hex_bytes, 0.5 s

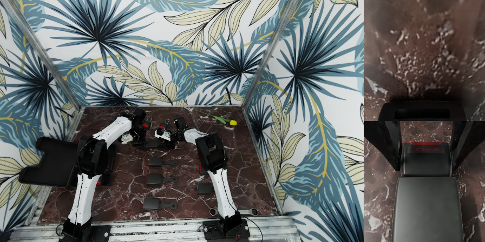R -104 874 508, -86 50 -5, -6 0 100, 48. L -198 870 502, 14 99 1, -5 0 100, 53. Camera 894, 3 79 61, 100 -4 0

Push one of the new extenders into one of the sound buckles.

7FA7ED80A80B7FE7FD48E7FE7F78037F27F480A4F5
